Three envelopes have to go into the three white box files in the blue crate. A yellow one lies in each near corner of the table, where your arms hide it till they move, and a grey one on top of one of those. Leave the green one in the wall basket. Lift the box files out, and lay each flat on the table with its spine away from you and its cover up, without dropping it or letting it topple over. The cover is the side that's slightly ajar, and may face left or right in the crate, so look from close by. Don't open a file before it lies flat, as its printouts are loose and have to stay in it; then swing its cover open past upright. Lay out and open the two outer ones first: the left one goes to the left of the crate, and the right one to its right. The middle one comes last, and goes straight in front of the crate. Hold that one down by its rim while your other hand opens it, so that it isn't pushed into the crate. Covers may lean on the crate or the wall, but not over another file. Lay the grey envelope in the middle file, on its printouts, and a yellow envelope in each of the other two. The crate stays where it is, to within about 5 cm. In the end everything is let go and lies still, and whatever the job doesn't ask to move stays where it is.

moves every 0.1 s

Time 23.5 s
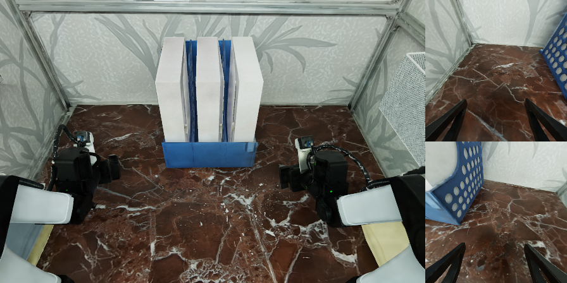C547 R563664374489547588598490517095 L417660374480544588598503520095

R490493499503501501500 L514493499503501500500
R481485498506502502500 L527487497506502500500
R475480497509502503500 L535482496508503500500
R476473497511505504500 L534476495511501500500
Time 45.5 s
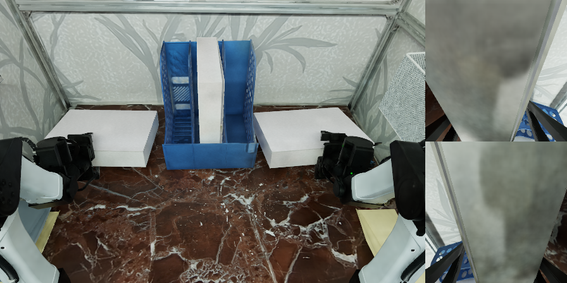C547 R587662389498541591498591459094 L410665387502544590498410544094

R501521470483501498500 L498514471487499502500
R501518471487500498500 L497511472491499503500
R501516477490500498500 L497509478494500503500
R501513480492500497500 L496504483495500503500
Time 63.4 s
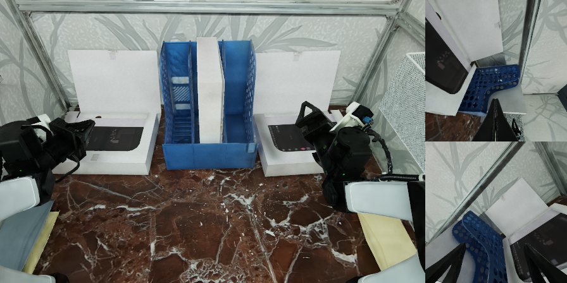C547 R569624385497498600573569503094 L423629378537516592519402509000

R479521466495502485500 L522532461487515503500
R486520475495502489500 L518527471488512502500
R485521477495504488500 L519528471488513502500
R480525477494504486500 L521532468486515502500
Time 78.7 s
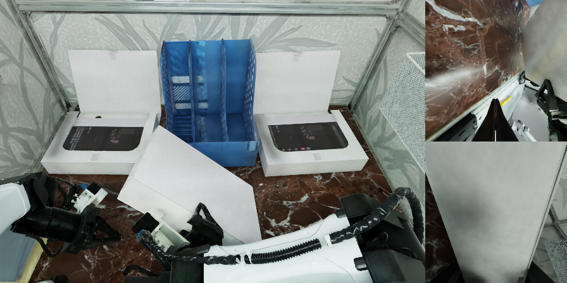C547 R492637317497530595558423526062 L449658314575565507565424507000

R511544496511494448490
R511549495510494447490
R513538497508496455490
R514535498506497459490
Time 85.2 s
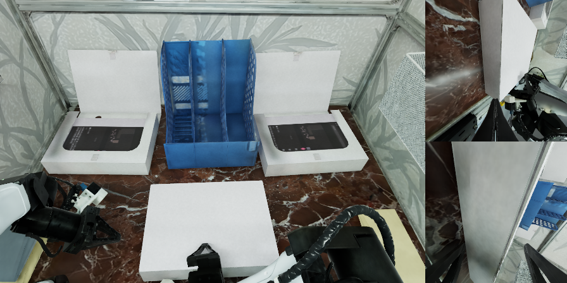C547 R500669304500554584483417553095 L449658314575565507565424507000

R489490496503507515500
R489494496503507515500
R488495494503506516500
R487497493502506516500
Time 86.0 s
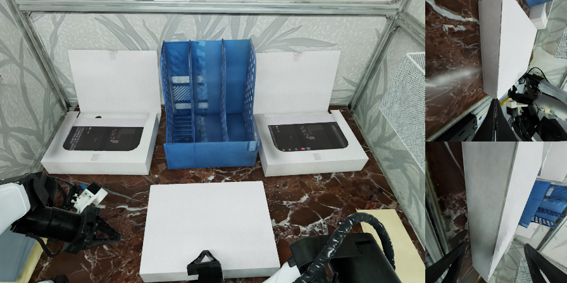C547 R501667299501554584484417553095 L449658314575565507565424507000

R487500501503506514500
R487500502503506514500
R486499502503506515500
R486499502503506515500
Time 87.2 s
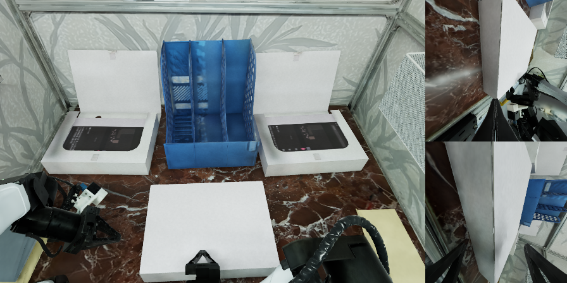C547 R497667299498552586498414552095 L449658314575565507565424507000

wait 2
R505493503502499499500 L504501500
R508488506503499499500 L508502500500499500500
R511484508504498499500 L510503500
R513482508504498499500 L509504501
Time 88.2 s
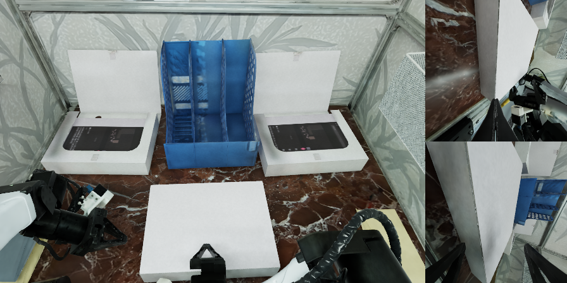C547 R499663302496547588498412547095 L453659313575566507565425508000

R505488510503500499500 L510504503
R505488510503499499500 L510504503
R504489507 L507503503
R504491505 L504502504
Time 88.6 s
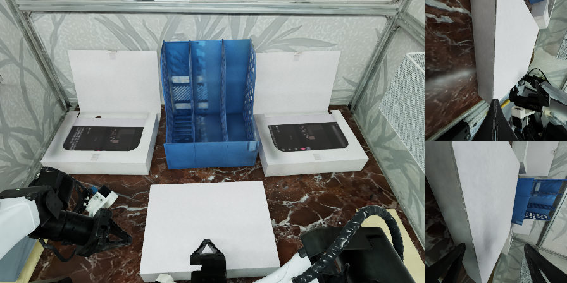C547 R500662304497545589497411545095 L455660313575566508565425509000

R504492504 L502502504
R504492504 L502502502
R504492504 L502502501
R504492504 L502502501
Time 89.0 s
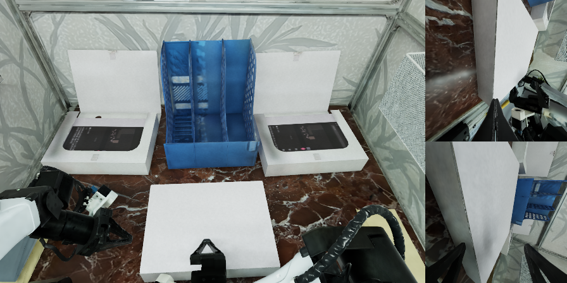C547 R500661304496545589496411545095 L455660314575565509565424510000

R503493503 L502501501
R502496503
R502498502
R502499501
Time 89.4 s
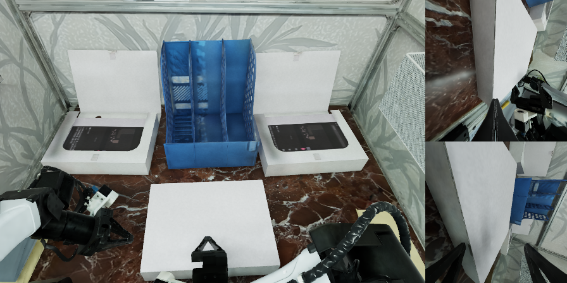C547 R500660305496545589497411545095 L456660314576565509564424509000

hold
R501495500 L501501499
R501490500 L502501499
R501486501 L503502499
R500484501 L503502501
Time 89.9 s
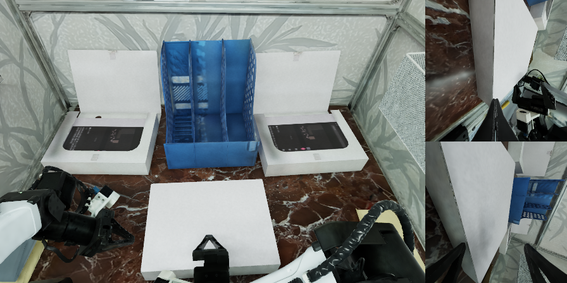C547 R501658305496544590496410544095 L456661313576565509564424508000

R498483502501501500500 L502502501
R497482504 L502501502
R496480506503500501500 L502501502
R496479507505500502500 L503501501
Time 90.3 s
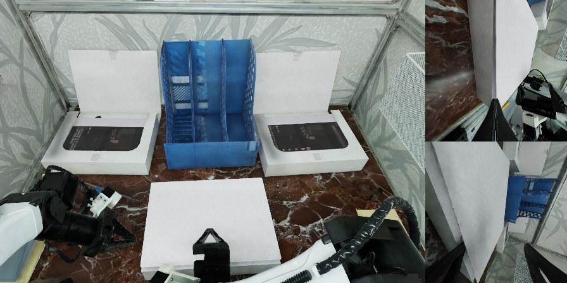C547 R502653307497542591496409542095 L457661314576565509564424508000

R495478509506499501500 L503502501
R495478512506499501500 L502502501
R494478517506500501500 L509505502
R493479518505499502500 L514508502
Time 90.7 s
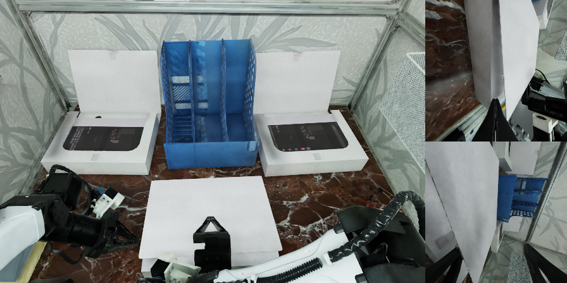C547 R502647312498536593495407536095 L460662313576564507564423508000

R492484514504499503500 L514508503
R491487510503498503500 L509508508501496501500
R492491507502498502500 L504507511501495502500
R493493506 L502508510502496503500
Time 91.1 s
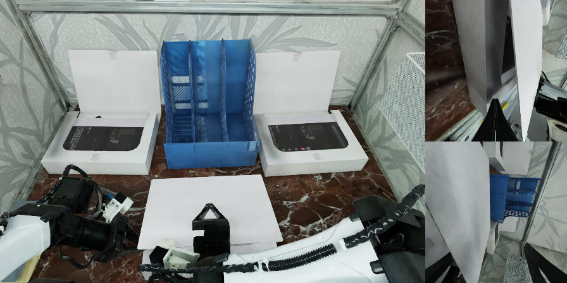C547 R501642316497532595495405532095 L464664312577563506563423509000

R493494505 L500508509502497503500
R493494505500499502500 L500508508502497503500
R494497502 L499507507502498503500
R494499500 L498508506501498503500
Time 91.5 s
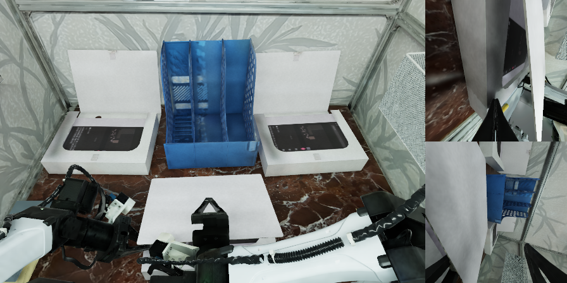C547 R501640318497531595495405531095 L465666312577563507562422509000

R494500498500499503500 L498510506501498503500
R494501498499499503500 L498511505501498503500
R494501498499499504500 L497508505501499503500
R494501498499499504500 L496508504501499504500
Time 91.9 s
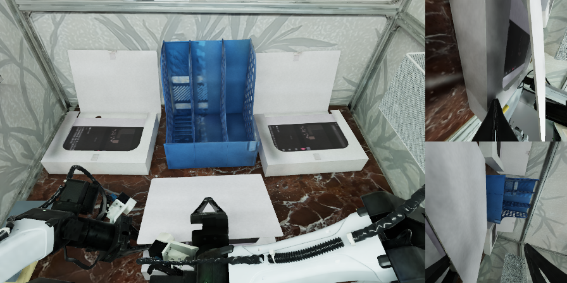C547 R501640318497531595495405531095 L465666313578562508561422509000

R495501498499499503500 L496508503500499505500
R496501498 L495507503501498505500
R498501498 L495508503500498505500
R499501499 L495507503500498505500
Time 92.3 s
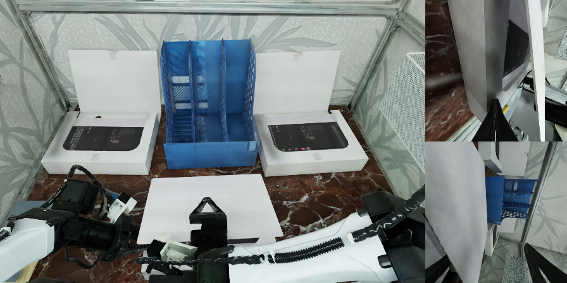C547 R500640318496531595497405531095 L466666313578562508561421508000

L495507502500498504500
L495506502500498504500
L496506502500499504500
L496506501500499504500
L496505502500499504500
L496505502500499504500
L496505502500499504500
L496505502500499504500
L496505502500499504500
L496505502501499504500
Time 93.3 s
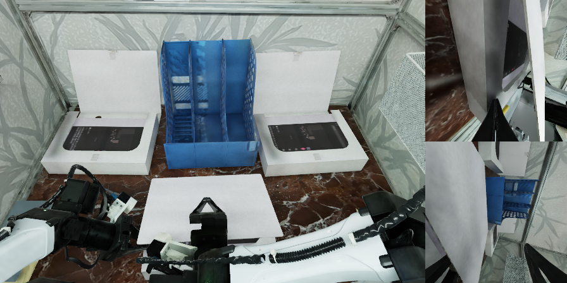C547 R500640318496531595497405531095 L466666313578562508561421508000

L496504502500499504500
L496505502500499504500
L496505502500498503500
L496505502500498503500
R500489509502500500500 L496505501500499504500
R499477519504500500500 L496506500500499503500
R499471524505500501500 L496506500500499503500
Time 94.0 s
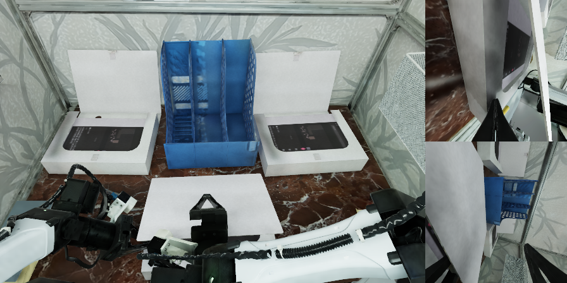C547 R500638321495531595496405531095 L466666314578562509562422508000

R497467530506501501500 L496506500500499503500
R495468532506500500500 L497506500500499503500
R494469533506500499500 L496506500500499503500
R493470536507499499500 L496506500500499503500
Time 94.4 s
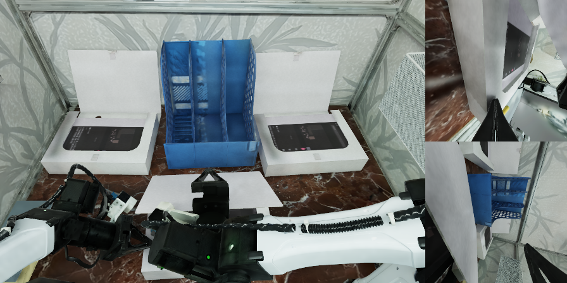C547 R501629331497527596497404527095 L466666314578562509562422508000

R492471538507498500500 L496506500499499503500
R491473538507498501500 L497506499500499503500
R489475541508498502500 L497506499500499503500
R487477542509497503500 L496506499499499503500
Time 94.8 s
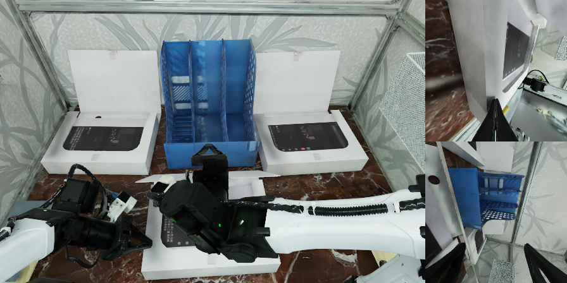C547 R501623343498521598495402521095 L466666314578562509561421508000

R487481539509497503500 L496507500499499503500
R486489541510497503500 L496506499499499503500
R485497543510496502500 L497506499499499503500
R486501536508496502500 L496506499499499503500
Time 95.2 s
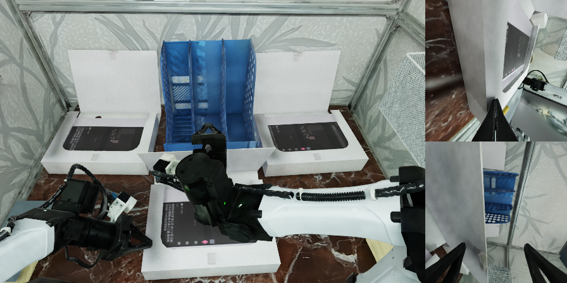C547 R501621356499514599495401514095 L466666314578562509561421508000

R487503536508496503500 L496506499500499503500
R486503537509496504500 L496506499499499503500
R488503529507496504500 L497506499500500503500
R489504531507496504500 L497506499499500503500
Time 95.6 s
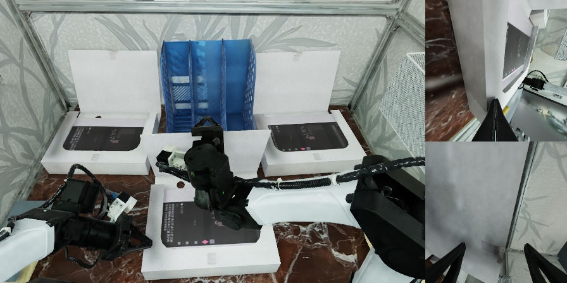C547 R500625367498510600493401510095 L466666314578562509561421508000

R488500532507496505500 L496506499499499503500
R488498526506497506500 L496506499500499503500
R489497528506497505500 L496506499500499503500
R488493525506497506500 L497506499499500503500
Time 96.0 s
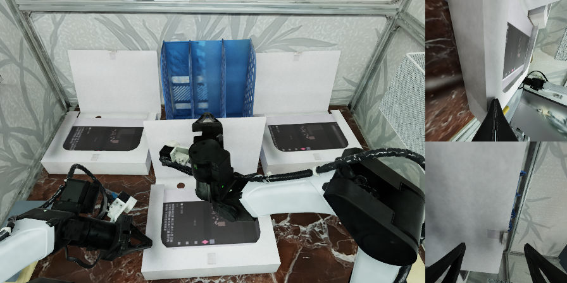C547 R499627374497507600493401507095 L466666314578562509561421508000

R487492526506497506500 L497507499499500503500
R490494521505498505500 L496506499500499503500
R491496517504497504500 L496506499499499503500
R491496515504497504500 L496506499499499503500
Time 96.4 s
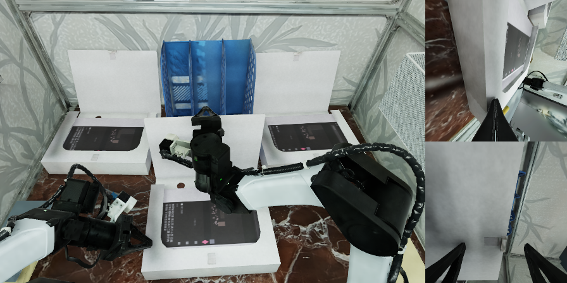C547 R499627379497506600494400505095 L466666314578562509561421508000

R491495516504498504500 L496506499499500503500
R491496517504498504500 L496506499499500503500
R491496516504498504500 L497506499499500503500
R492496515504498504500 L496506499499500504500
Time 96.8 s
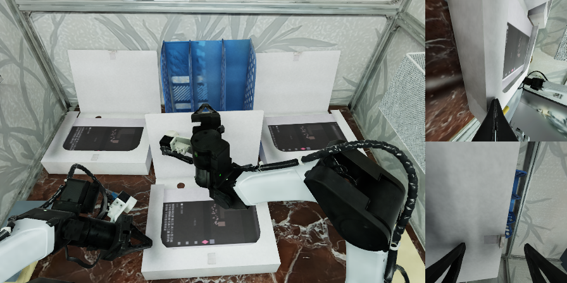C547 R498628382497505600494400505095 L466666314578562509561421508000

R492497515504498504500 L496506499499499504500
R492496512503498504500 L496506499499499504500
R492496509503498504500 L496506499499499503500
R492495507503498504500 L496506499499499503500
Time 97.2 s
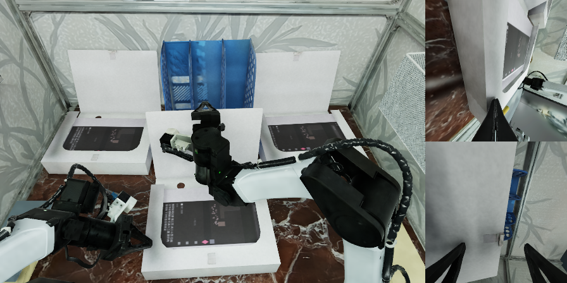C547 R498628384496504600495400504095 L466666314578562509561421508000

R493496506503499504500 L496506499499499504500
R493496506503499504500 L496506499499499504500
R493496506503499504500 L496506499499499504500
R495497505502499503500 L496506499499499503500
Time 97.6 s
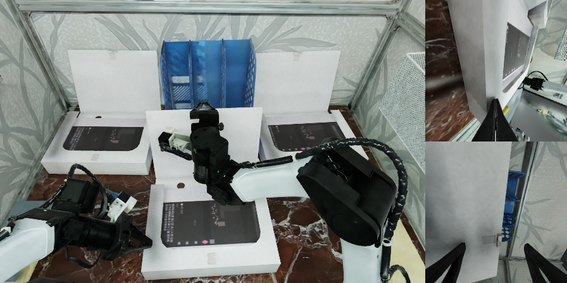C547 R497627385496503600496400503095 L466666314578562509561421508000

R497498503502499502500 L496506499499499503500
R499498502 L496506499499499504500
L496506499499499504500
L496506499499499504500
